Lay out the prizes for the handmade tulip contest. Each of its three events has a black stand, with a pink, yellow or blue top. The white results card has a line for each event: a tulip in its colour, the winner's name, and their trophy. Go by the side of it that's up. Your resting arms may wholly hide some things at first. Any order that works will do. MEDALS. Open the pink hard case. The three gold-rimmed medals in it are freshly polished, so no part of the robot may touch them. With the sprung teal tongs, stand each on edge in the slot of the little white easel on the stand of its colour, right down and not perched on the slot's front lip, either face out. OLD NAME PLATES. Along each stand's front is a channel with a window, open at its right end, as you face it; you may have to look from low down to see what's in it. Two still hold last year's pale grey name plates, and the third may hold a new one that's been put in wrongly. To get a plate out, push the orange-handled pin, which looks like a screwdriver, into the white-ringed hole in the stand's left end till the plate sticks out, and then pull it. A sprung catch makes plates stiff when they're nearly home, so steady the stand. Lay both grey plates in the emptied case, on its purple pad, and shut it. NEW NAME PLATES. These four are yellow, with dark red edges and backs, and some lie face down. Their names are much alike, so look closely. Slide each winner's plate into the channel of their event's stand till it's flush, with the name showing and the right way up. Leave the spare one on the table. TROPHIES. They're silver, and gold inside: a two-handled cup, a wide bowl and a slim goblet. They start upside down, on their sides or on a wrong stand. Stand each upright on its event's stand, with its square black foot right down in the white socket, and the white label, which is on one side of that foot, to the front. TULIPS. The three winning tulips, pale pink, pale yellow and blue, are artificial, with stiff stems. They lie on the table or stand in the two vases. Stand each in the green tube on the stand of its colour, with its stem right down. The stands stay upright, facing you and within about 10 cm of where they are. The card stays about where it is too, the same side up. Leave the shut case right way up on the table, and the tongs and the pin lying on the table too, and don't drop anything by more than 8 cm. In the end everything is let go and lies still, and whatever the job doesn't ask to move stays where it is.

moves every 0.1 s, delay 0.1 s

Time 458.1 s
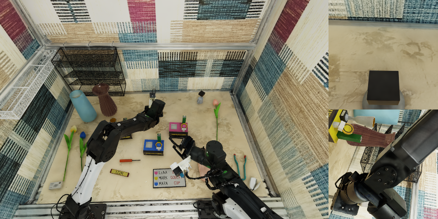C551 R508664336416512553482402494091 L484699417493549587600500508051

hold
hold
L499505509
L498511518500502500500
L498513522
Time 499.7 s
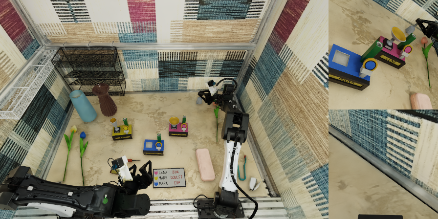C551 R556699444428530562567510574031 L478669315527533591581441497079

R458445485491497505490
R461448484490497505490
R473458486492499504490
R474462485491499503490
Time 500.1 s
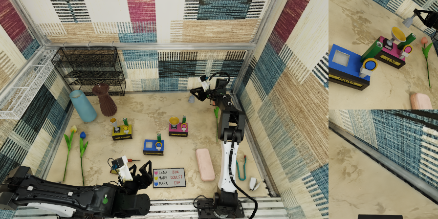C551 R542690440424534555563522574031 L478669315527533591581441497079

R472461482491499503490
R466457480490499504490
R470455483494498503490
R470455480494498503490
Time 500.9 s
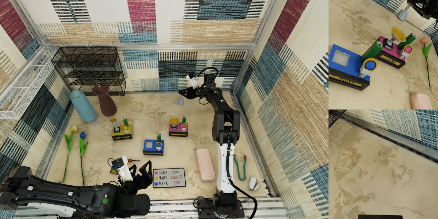C551 R523683430421544543560545566031 L478669315527533591581441497079

R472465472491499503490
R470466468489499502490
R476470472491499502490
R475473469490499502490
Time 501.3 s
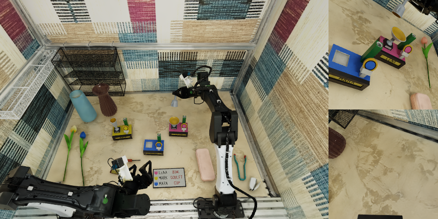C551 R515679424420547537559553561031 L478669315527533591581441497079

R476476467489499501490
R474476463487499501490
R478475468491499501490
R478476465490499501490
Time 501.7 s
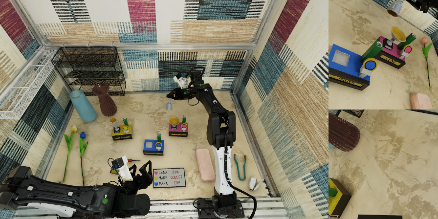C551 R506678416419551529558561554031 L478669315527533591581441497079

R480478463489500500490
R478479459487500499490
R482479465491499500490
R482479463490499500490
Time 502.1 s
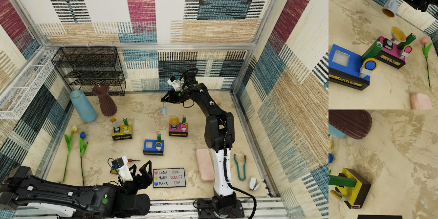C551 R498676406420556521559567545031 L478669315527533591581441497079

R484482460489500499490
R483483455487500498490
R486482462491500499490
R487482461491500499490
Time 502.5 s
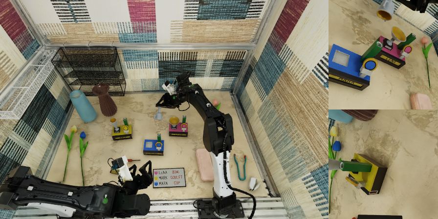C551 R491676396421561512560571536031 L478669315527533591581441497079

R489484459490500498490
R488485454488500497490
R490484461491500498490
R492485459491500498490
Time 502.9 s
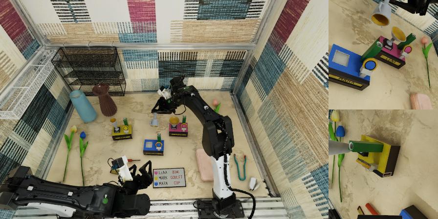C551 R486675385424565504563573527031 L478669315527533591581441497079

R494487457490500497490
R494488452488500496490
R494487460491500497490
R496488458491500496490
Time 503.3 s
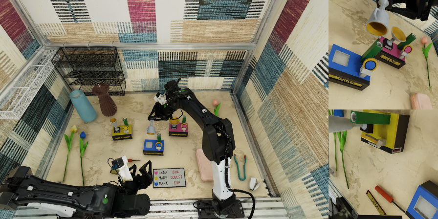C551 R482675373427568496567572518031 L478669315527533591581441497079

R499490456490501495490
R500491452489501494490
R501489458491500496490
R502489463493500497490
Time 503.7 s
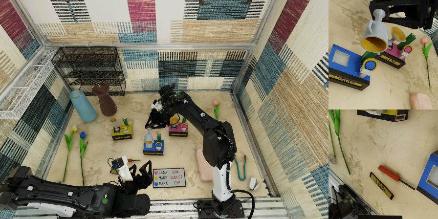C551 R480676361432572487572569510031 L478669315527533591581441497079

R505490468494501497490
R505491470494501497490
R504490473495500497490
R504490476497500498490
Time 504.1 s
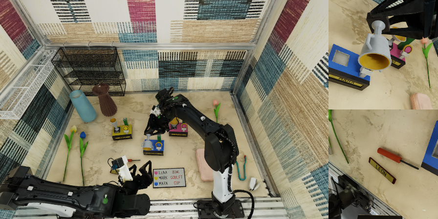C551 R480676353435574482575566504031 L478669315527533591581441497079

R505491479497500499490
R506490481
R505489483498500500490
R504489483
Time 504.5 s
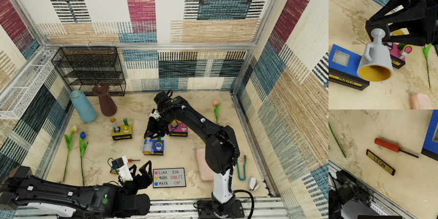C551 R480676348438576479577564501031 L478669315527533591581441497079

R503489482499499500490
R503490484
R504489488
R505490490
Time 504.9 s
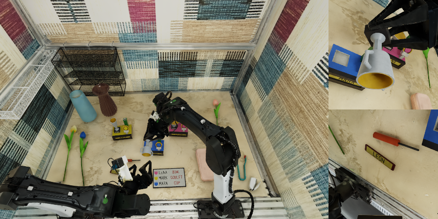C551 R480676346439576478578562500031 L478669315527533591581441497079

R505490491
R504489492
R504489492
R503490494
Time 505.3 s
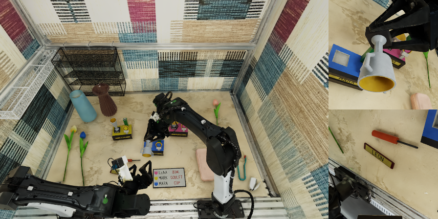C551 R481675345439576478578562500031 L478669315527533591581441497079

R502494495
R500499497
R499502498
R499501499
